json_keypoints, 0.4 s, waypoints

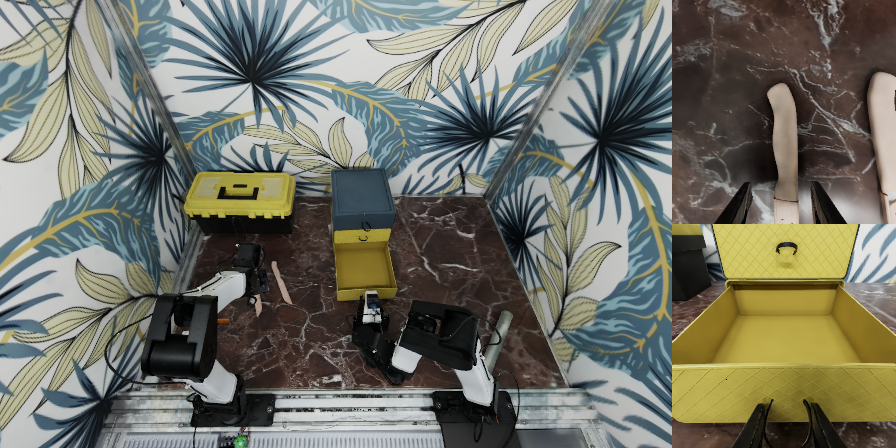R 280 -50 40, 98 4 -21, 4 -100 1, 31. L 336 305 28, 39 13 -91, 27 -96 -2, 41. Camera -105 59 902, 62 -2 -78, -1 -100 1
{"right": {"points": [162.3, -54.6, 64.6, 278.6, -24.8, 39.5, 280.5, -75.6, 39.9]}, "left": {"points": [289.0, 290.0, 137.1, 344.0, 275.7, 27.0, 327.7, 334.9, 28.3]}}

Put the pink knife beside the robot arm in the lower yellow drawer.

{"right": {"points": [162.4, -54.5, 64.6, 278.8, -28.3, 39.5, 280.5, -71.9, 39.8]}, "left": {"points": [295.4, 289.8, 121.5, 355.0, 274.3, 13.9, 339.0, 334.7, 14.5]}}
